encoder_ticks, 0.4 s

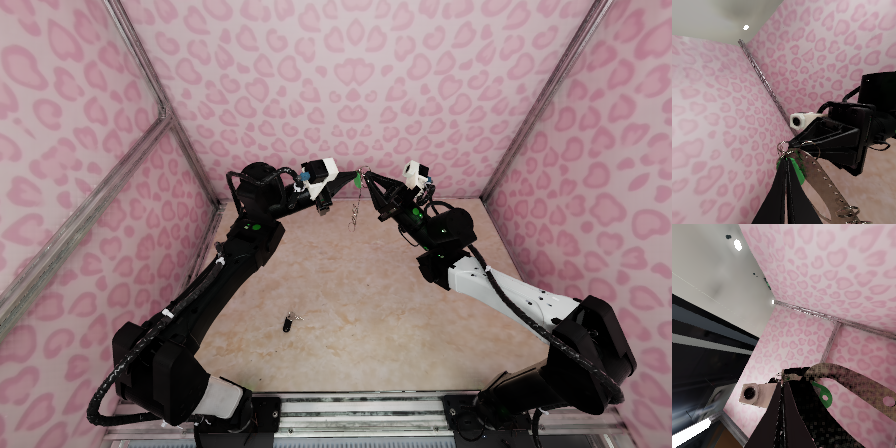R joints 31 91 64 58 -20 91, 371 -13 447, 51 71 48, 43 27 -86, 2. L joints -21 88 79 22 48 20, 372 29 452, 35 -93 15, -79 -37 -49, 1. Camera -49 60 800, 64 0 -77, -1 -100 -1
2402,3078,2775,2707,1823,3081,2,1813,3048,2951,2297,2597,2271,1

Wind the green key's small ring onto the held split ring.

2405,3086,2774,2721,1834,3167,0,1822,3093,2931,2463,2640,2221,0
